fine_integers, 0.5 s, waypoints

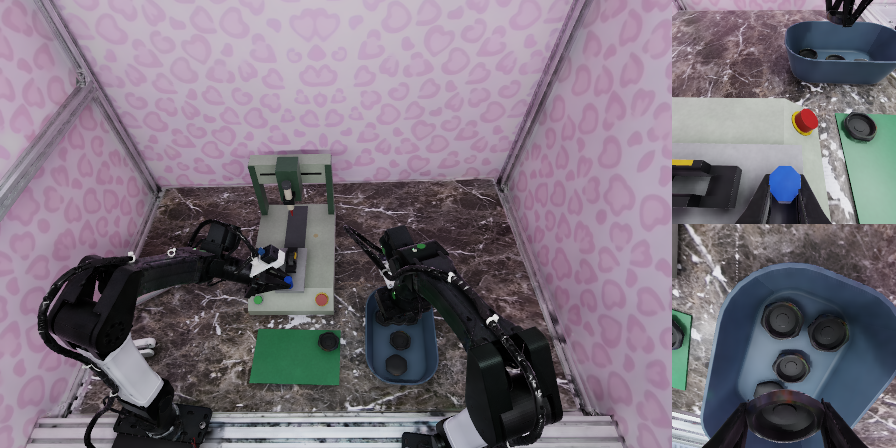R 254 -184 112, 6 7 -100, 40 -92 -4, 48. L 316 89 96, 10 -87 -48, -99 -11 0, 19. Camera -123 -116 898, 62 10 -78, 12 -99 -3
25436,-18380,11189,-30226,-6298,-1104,4842,31598,8887,9611,16714,-14906,9834,1891

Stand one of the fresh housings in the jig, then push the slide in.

30372,-13843,14119,-26689,-10559,-5539,3756,31336,8658,9705,16644,-14806,9704,1382
